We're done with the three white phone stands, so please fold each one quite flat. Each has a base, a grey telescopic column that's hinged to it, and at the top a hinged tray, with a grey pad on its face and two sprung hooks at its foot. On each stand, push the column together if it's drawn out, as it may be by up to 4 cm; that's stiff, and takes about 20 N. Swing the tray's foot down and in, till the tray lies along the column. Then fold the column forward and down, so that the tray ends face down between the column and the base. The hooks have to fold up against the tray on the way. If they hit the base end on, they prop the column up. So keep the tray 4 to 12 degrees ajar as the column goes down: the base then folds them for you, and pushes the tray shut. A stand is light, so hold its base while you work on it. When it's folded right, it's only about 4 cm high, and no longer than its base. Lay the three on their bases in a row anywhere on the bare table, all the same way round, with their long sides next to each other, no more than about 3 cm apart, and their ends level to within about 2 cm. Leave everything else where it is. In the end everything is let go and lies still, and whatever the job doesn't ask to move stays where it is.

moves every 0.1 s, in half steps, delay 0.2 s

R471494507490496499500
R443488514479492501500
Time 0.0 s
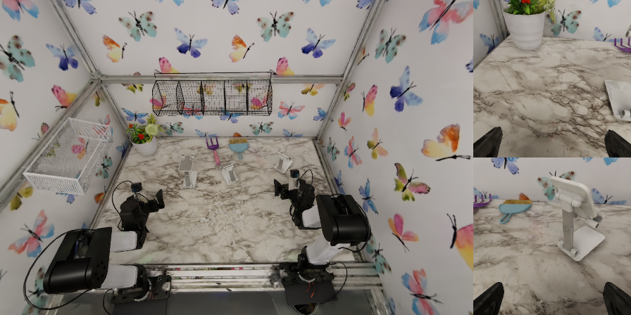C550 R557697382480529594598504520093 L405695364490532594599495512094

R431478519477490500500
R432476521471494499500
R436494516462496496500
R440506509460496496500
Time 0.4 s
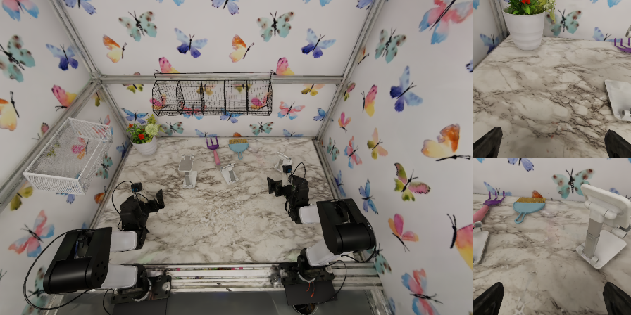C550 R547693385473534590596505527093 L405695364490532594599495512094

R438502506460496494500
R436502506461496492500
R440498507463496492500
R438502508462496488500
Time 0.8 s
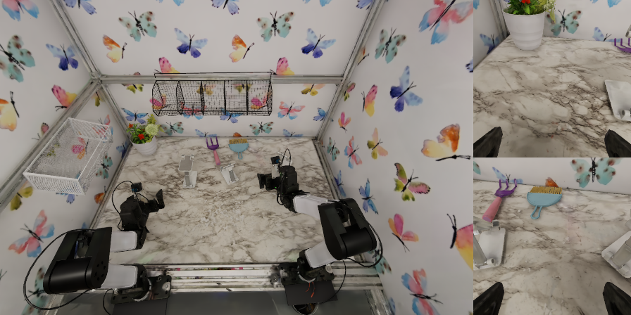C550 R535691388469549582595507532093 L405695364490532594599495512094

R436508506460496485500
R439508503462496486500
R437504504463496484500
R437502504463496482500
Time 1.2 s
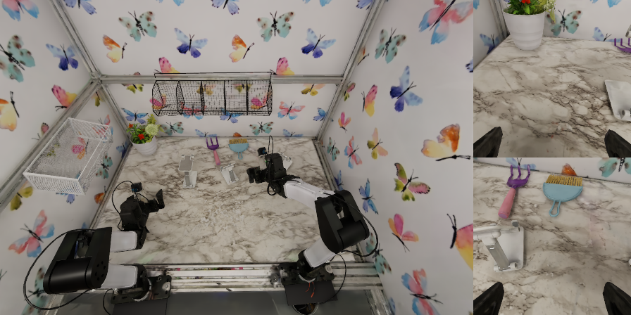C550 R522688391467562571593508536093 L405695364490532594599495512094

R441500503468496481500
R440500499466494479500
R447502496467494477500
R449502499469494477500
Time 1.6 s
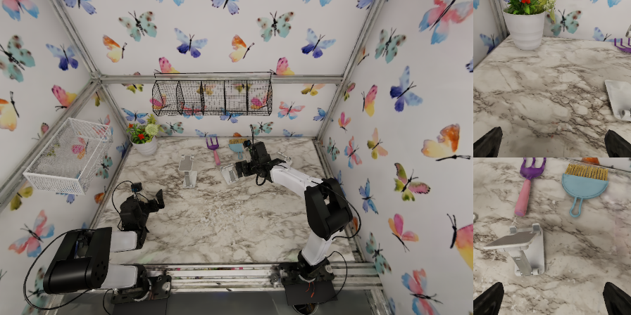C550 R510686394468573560591507540093 L405695364490532594599495512094

R472508490476496481500
R481510487478498482500
R486508490480498482500
R478502498483498485500
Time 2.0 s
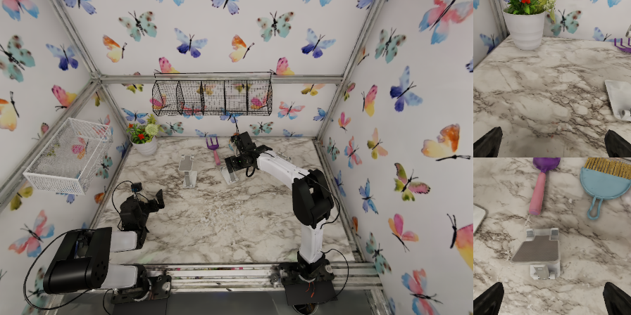C550 R501684396471581551590505543093 L405695364490532594599495512094

R478500496487498488500
R486504492487498488500
R489504493489500489500
R489502495490500489500
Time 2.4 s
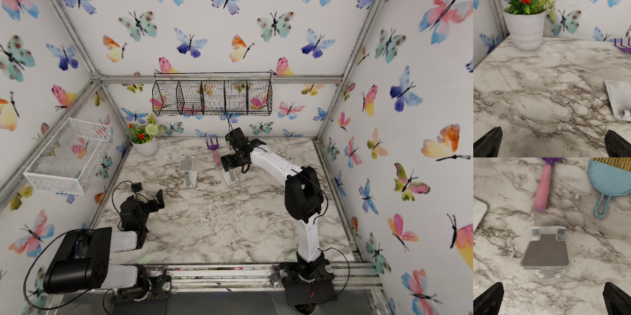C550 R496684396475586544589503545093 L405695364490532594599495512094

R489502495492500490500
R486502496492500490500
R490504497494500492500
R497504497493500494500
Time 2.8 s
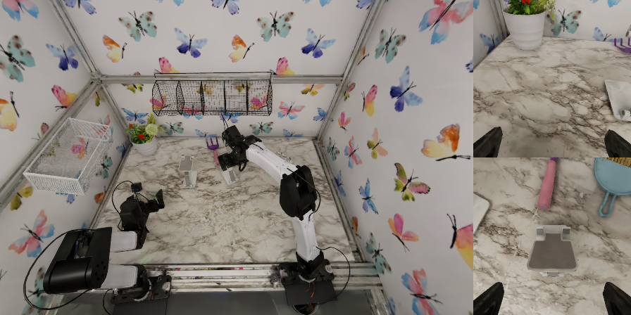C550 R494683396477589541589501546093 L405695364490532594599495512094

R503506495495502495500
R503504497
hold
hold
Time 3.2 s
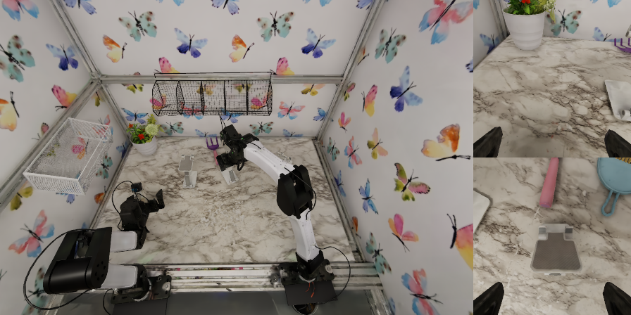C550 R493684396479590539588501547093 L405695364490532594599495512094

hold
hold
hold
hold
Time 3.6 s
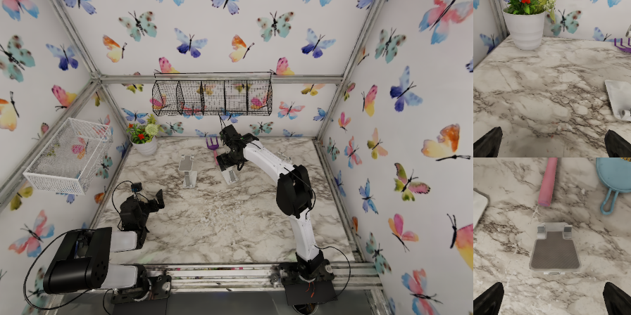C550 R493684396480590538589500546093 L405695364490532594599495512094

hold
hold
R494524513
R492544521
R490556528
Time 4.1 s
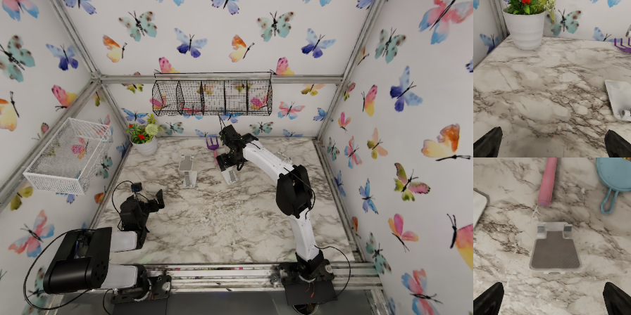C550 R493684396481590538589500546093 L405695364490532594599495512094

R493550527
R493542525
R492534521
R495534517
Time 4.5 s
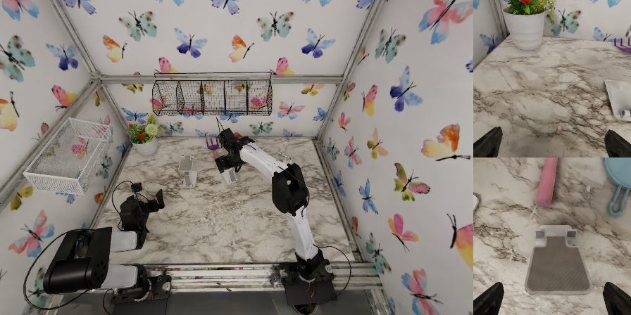C550 R491692398481591537589499546093 L405695364490532594599495512094

R498532514
R499530512
R501528511
R501530511
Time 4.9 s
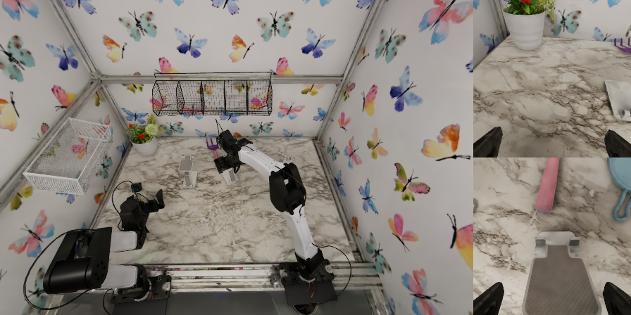C550 R490695400481590538589500546093 L405695364490532594599495512094

R502530509
R504526507
R505520505
R505516503
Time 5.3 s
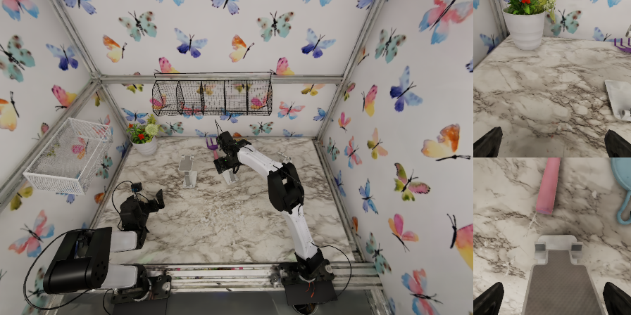C550 R489697401480590538589500546093 L405695364490532594599495512094

R505516503
R507516504
R508516502
R508514502
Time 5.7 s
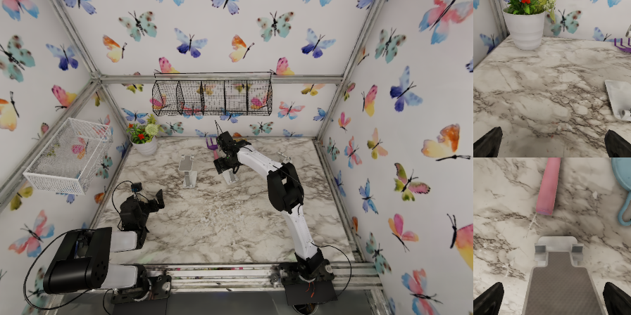C550 R489698402480590539589500546093 L405695364490532594599495512094

R506510502
hold
hold
hold
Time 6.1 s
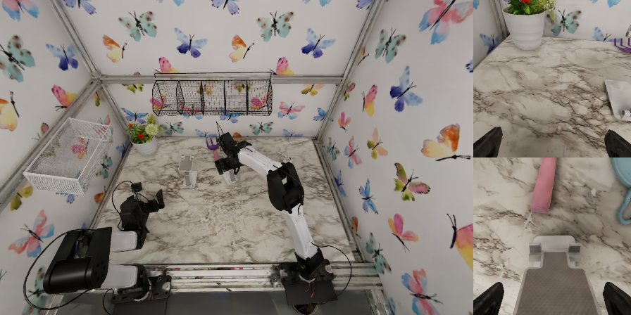C550 R490700402481590538589499546093 L405695364490532594599495512094

hold
hold
R499500498500500500460 L500500500500500500460
R499498498500500500460 L500500500500500500460
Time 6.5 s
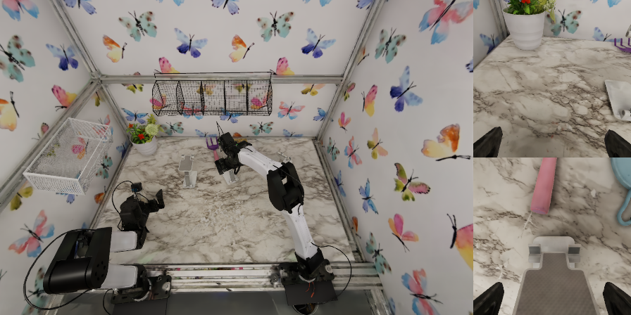C550 R490700402481590539589499546093 L405695364490532594599495512094

R499474498500500500473 L524488486496506491460
R499448498500500500484 L547478471492510481460
R501430498500500500484 L562468463492514477460
R509422480501496502484 L570474454487514472475
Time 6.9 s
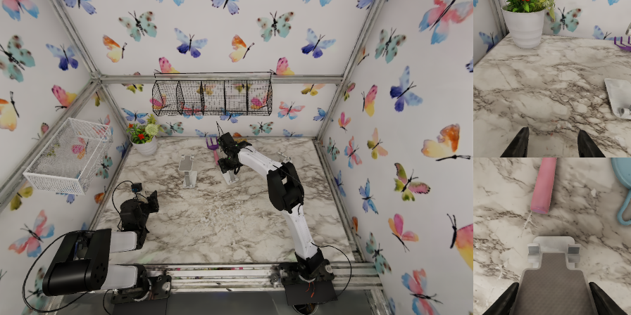C550 R490700402481590539589499546063 L406695363490533594599495512045

R521430458500494500490 L572496449475516469492
R532436440498492499490 L569502452473514468500
R539432432501488502490 L564498461475514469500
R540432428507486506490 L564494467477512469500
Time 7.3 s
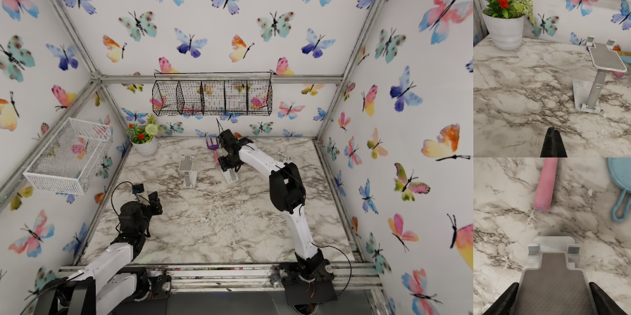C550 R492695399482591536588499548063 L417686357503533594599483503000

R543442424509486506490 L564490469479514470500
R528450449511488507490 L549488478484510475500
R524460457513488507490 L551490495486508476500
R526472455512488509490 L560494508484510473500
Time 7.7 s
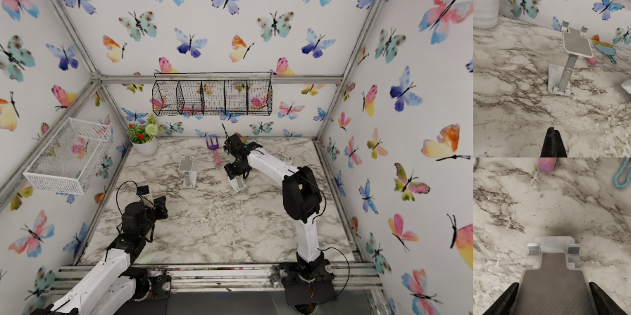C550 R499692387481593532585499552063 L427685352514540590596471498000

R533480445511488507490 L568488516485512471500
R519492468512490509490 L570492531485510469500
R502502494514494510490 L576492543485510469500
R491514510514496510490 L575488547490510468500
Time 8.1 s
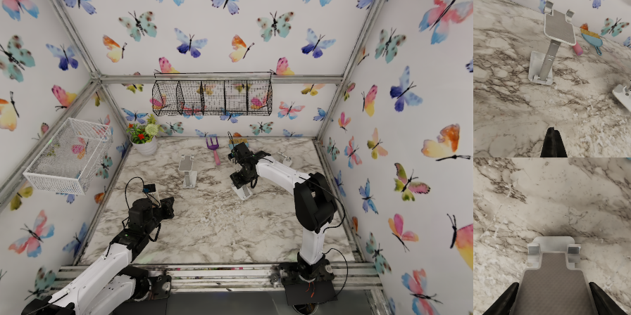C550 R506694376480593530582499558063 L436687351525548584591460496000

R490512514512498509490 L576480555492510467500
R490508516510500509490 L580476558493510465500
R490504516511500507490 L580476558494510467500
R492498514509500506490 L582480557492512467500
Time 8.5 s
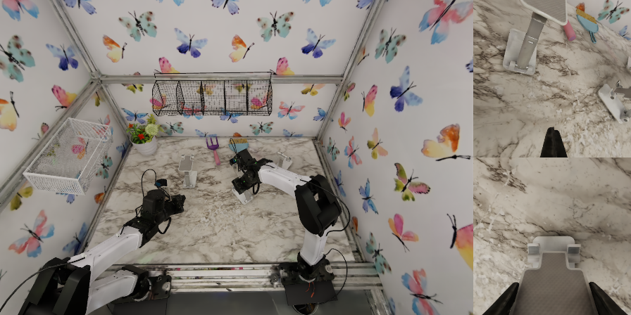C550 R507699374478592531580499559063 L446692357535555576586449498000

R495496511505500503490 L585482555488512468500
R493490511505500503490 L581484554487512470500
R493490511505500503490 L583486553485512469500
R493490511505500503490 L584492549483512471500
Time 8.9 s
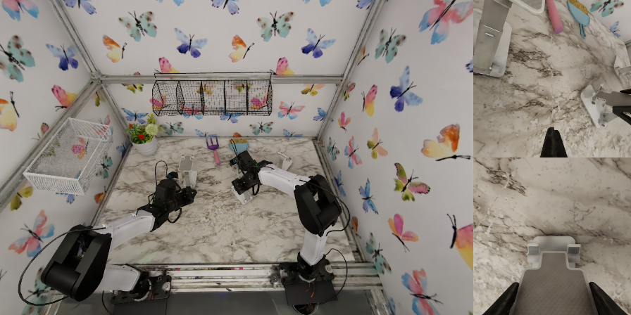C550 R506700375477592533580499559063 L457694365545557568579438500000

R495490511505500503490 L581494546482510473500
R495490511505500503490 L583496547478510474500
R493492511505500503490 L583500545476510475500
R498494506 L578504541473510476500
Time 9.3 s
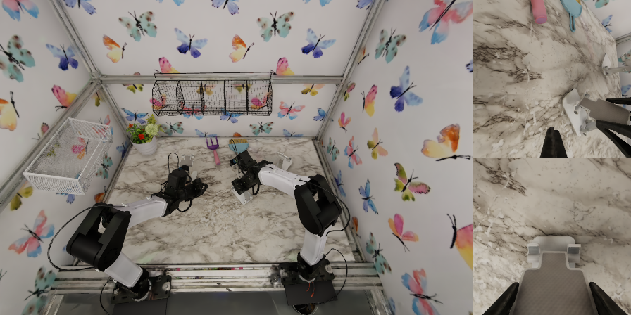C550 R506700375476591533580499560063 L469696373555558560571429503000

L578522527469512477500
L571534515466512479500
R503498497 L561536506468510481500
R501498496 L545536493471510484500
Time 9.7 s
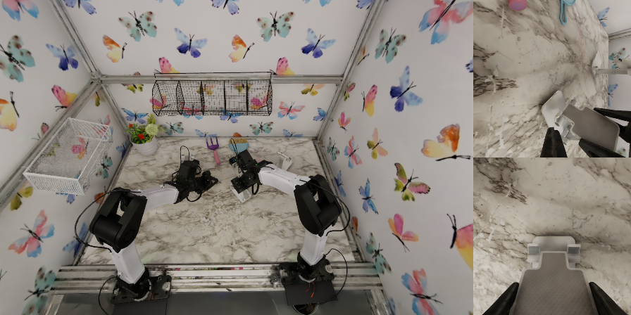C550 R505699376475590536580499559063 L480698381563558551563423509000

R501498496 L535528486476508488500
R501498496 L528524487480506489500
L526520488484506490500
L523518490488506491500
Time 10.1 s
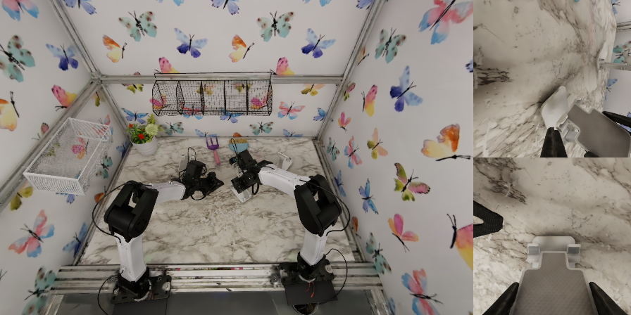C550 R505699376475590535580499559063 L485705380568560541559421518000

L522512494492506492500
L522510495494506492500
R498496501 L521508497494506492500
R498496501 L521508497494504492500
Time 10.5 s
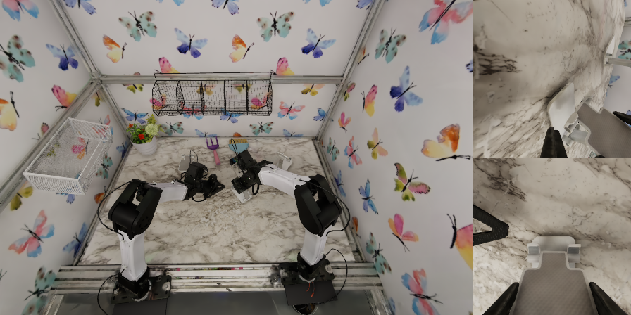C550 R506700376476591535580499559063 L487709378570561536557421523000

R498496501 L521504499496504493500
R498496501 L520498501498504493500
R498496501 L518494503500504494500
R498496501 L517492505502504494500
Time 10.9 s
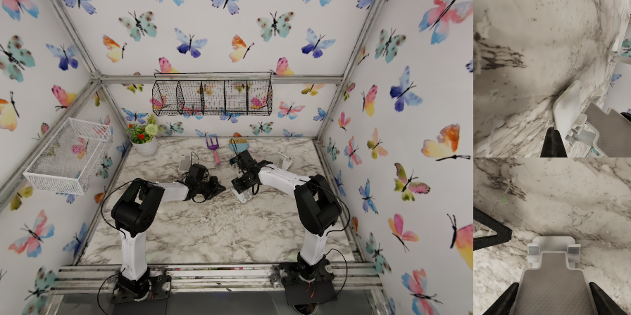C550 R506700376476591534580499559063 L487711377571562533556421525000

L515492506502504494500
L515492506
L514494504
L508496500
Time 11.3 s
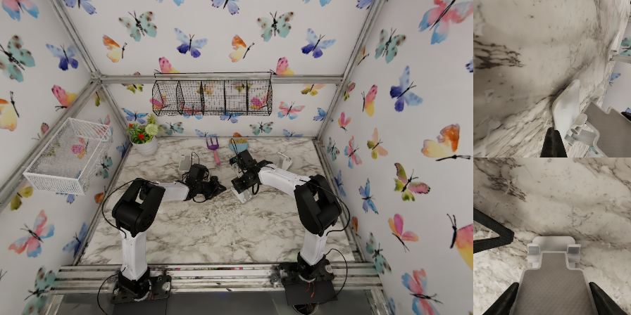C550 R506700376475591535580499559063 L488711378572561533555421525000

L504498499
hold
hold
hold
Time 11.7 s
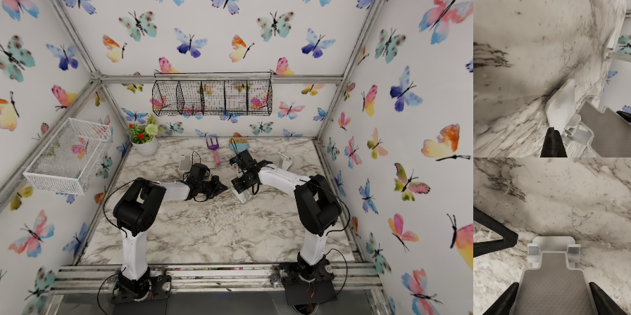C550 R506700376475591535580499559063 L490710378574559532554420524000

L520516511499498502500
L540530521500496500500
L542540519499496502500
L528542512497494505500
L500544500491492510500
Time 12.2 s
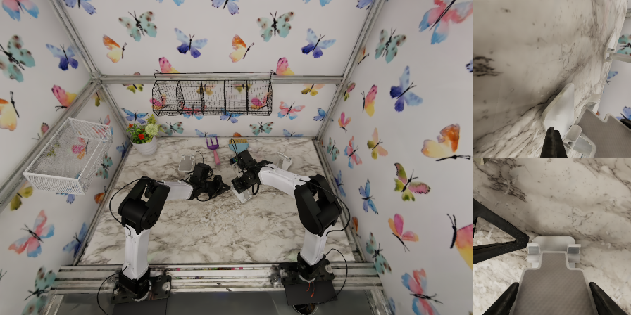C550 R506700376475591535580499559063 L494713379575559531554419524000

L483546493488490513500
R517506475487500493490 L474564481483490518500
R532510457479500486490 L468578471477490523500
R536512450475500483490 L467582469475492522500
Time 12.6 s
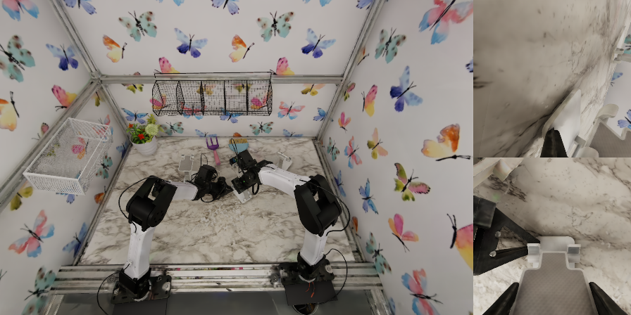C550 R506700376476591535580499560063 L497716379574560530554420526000

R544518437470500480490 L466582470477492523500
R548520430467500477490 L467582469477492523500
R551522425465500476490 L467582469477492523500
R551524425465500476490 L466582470477492523500
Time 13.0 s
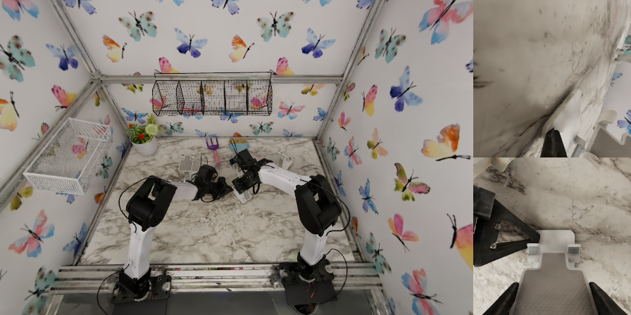C550 R507699374478593531580499560063 L497716379574560530554420527000

R549526430467500477490 L466582470477492523500
R548526430465500476490 L466582470477492523500
R548526430463500474490 L466582470477492523500
R548526430462500473490 L466582470477492523500
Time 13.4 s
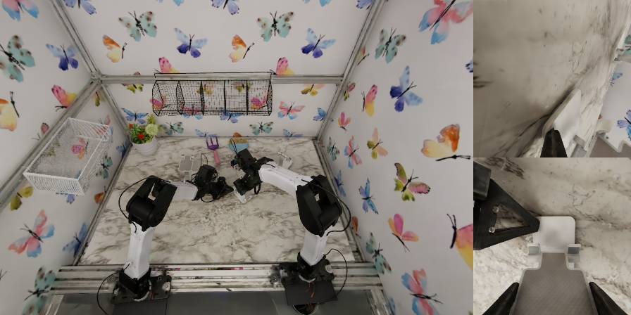C550 R509698371482595526580499560063 L497716379574560530554420527000

R546526434462500473490 L467582469477492523500
R546530436462500473490 L467582469477492523500
R543530439463500474490 L467582469477492523500
R540530442467498477490 L467582469477492523500
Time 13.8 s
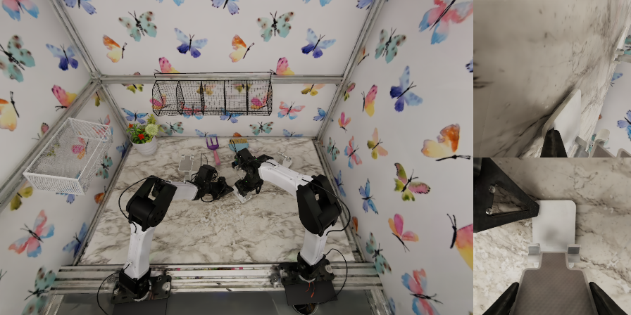C550 R512698368487597519580499559063 L497716379574560530554420527000

R537528446470498480490 L467582469477492523500
R534528449474500481490 L467582469477492523500
R532528450474500483490 L467582469477492523500
R531528452475500483490 L467582469477492523500
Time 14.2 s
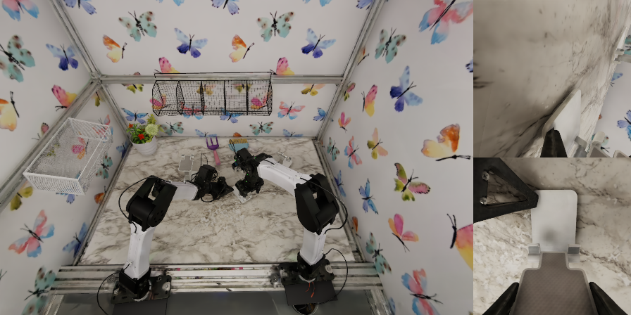C550 R513698366490598515580499559063 L497716379574560530554420527000

R533528453475500483490 L467582469477492523500
R531524454477500484490 L467582469477492523500
R527520460479500486490 L466582470477492523500
R527520462481500487490 L466582470477492523500
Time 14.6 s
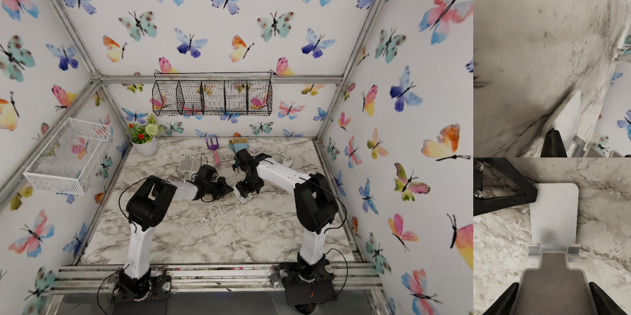C550 R514699365491599513581499559063 L497716379574560530554420527000

R527520462481500487490 L467582469477492523500
R525520461483498487490 L467582469477492523500
R526520463483498487490 L465582468477492523500
R526520463483498487490 L465582468477492523500
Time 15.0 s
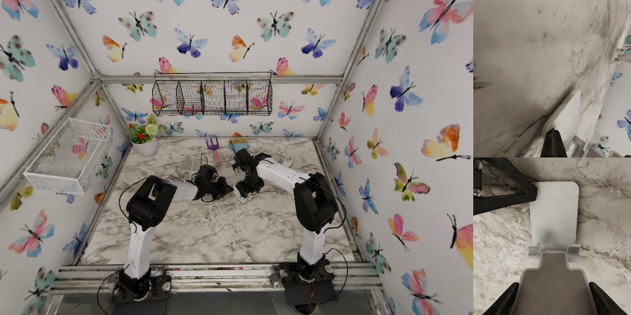C550 R514699365492599512581499559063 L497716380574560530554420527000

R526518463483498487524 L465582468477492523500
R526518463483498487524 L465582468477492523500
R523518467484498490518 L465582468477492523500
R500504500 L465582468477492523500
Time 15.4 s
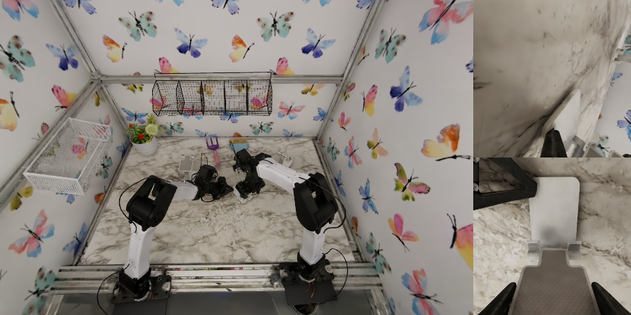C550 R516700362495600507581499559077 L497716380574560530554420527000

R484492523511498507500 L465582468477492523500
R480490528514498510500 L465582468477492523500
R480488530526500519500 L465582468477492523500
R482484528538500527500 L465582468477492523500
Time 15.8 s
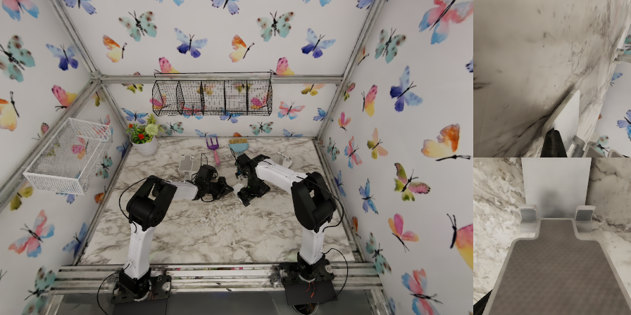C550 R519702357502600498580500559086 L497716380574560530554420527000

R484476521545500533500 L465582468477492523500
R481462526552500539500 L465582468477492523500
R474460537555502541500 L465582468477492523500
R473464538555502541500 L465582468477492523500
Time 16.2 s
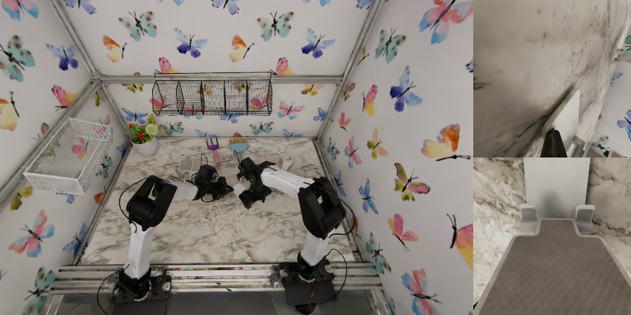C550 R520703356494599510580499560086 L497716380574560530554420527000

R473466538555502541500 L465582468477492523500
R473462540557502542500 L465582468477492523500
R472458542557502542500 L465582468477492523500
R474454545559502544500 L465582468477492523500
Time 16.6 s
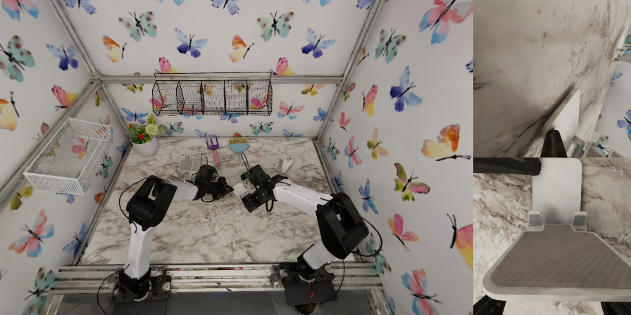C550 R520703356479593530580499560086 L497716380574560530554420527000

R474456543561502545500 L465582468477492523500
R475456541561502545500 L465582468477492523500
R475456541562500545500 L465582468477492523500
R475452541564500548500 L465582468477492523500
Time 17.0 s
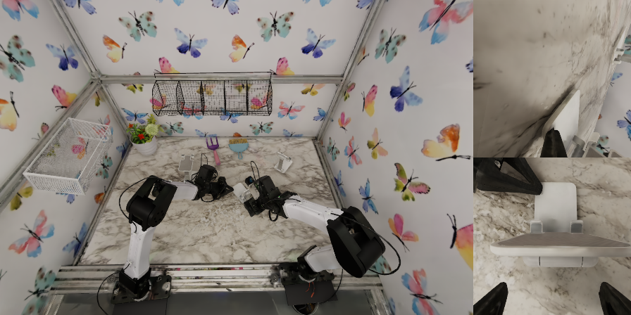C550 R519704356466581548581499559086 L497716380574560530554420527000

R475448541566500548500 L465582468477492523500
R474440543568500549500 L465582468477492523500
R469436548562500545500 L465582468477492523500
R468430551556502540500 L465582468477492523500
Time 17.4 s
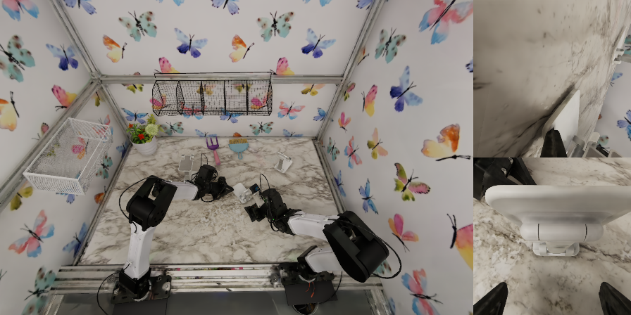C550 R520709356455564562581499559086 L497716380574560530554420527000

R467420553554502539500 L465582468477492523500
R471420548550502536500 L465582468477492523500
R478432538543502532500 L465582468477492523500
R482434528535502526500 L465582468477492523500
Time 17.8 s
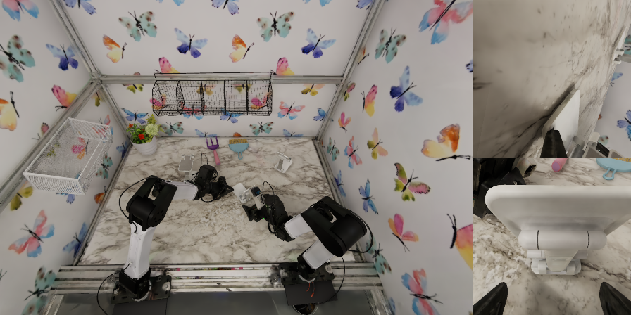C550 R517709360448548571581499559086 L497716380574560530554420527000

R486434521529500522500 L465582468477492523500
R490438516524500519500 L465582468477492523500
R493452513517500515500 L465582468477492523500
R496462509513502512500 L465582468477492523500
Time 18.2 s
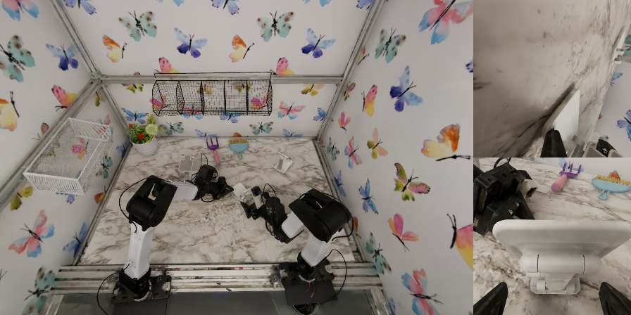C550 R515706363446537575581499559086 L497716380574560530554420527000

R496466507511502511500 L465582468477492523500
R498470508510502509500 L465582468477492523500
R498476506508502508500 L465582468477492523500
R499484504505502505500 L465582468477492523500
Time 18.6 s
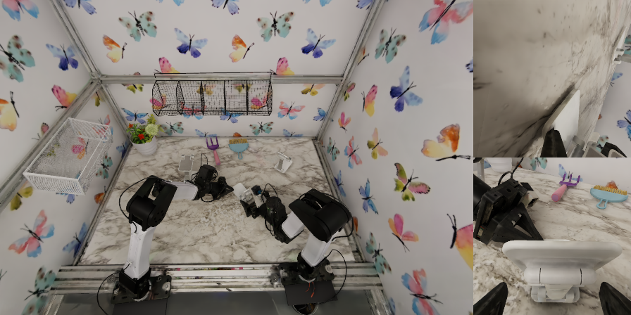C550 R514704363444533576581498559086 L497716380574560530554420527000

R499488502 L465582468477492523500
R502496501 L465582468477492523500
L465582468477492523500
L465582468477492523500
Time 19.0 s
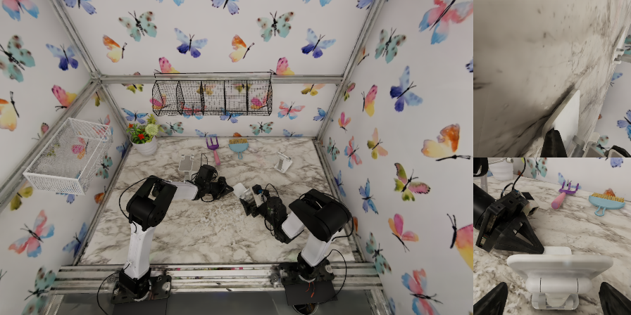C550 R514701364444529577581499559086 L497716380574560530554420527000

L465582468477492523500
R500500500500500500460 L465582468477492523500
R500502500500500500460 L465582468477492523500
R500502500500500500460 L465582468477492523500
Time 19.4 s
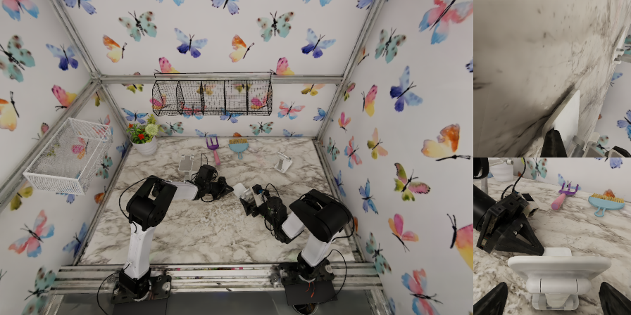C550 R514701364444529578581499559086 L497716380574560530554420527000

R500502500500500500469 L465582468477492523500
R500502500500500500479 L465582468477492523500
R500502500498500499494 L465582468477492523500
L465582468477492523500
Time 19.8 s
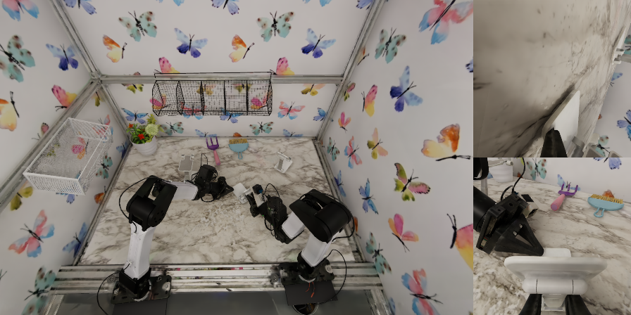C550 R514701364444528578581499559023 L497716380574560530554420527000

R500502500498500499495 L465582468477492523500
R500504500498500499495 L465582468477492523500
R500502500500500500505 L465582468477492523500
L465582468477492523500
L465582468477492523500
L465582468477492523500
L465582468477492523500
L465582468477492523500
L465582468477492523500
L465582468477492523500
R495500511486500490500 L465582468477492523500
R489496524472502480500 L465582468477492523500
R486502529460502471500 L465582468477492523500
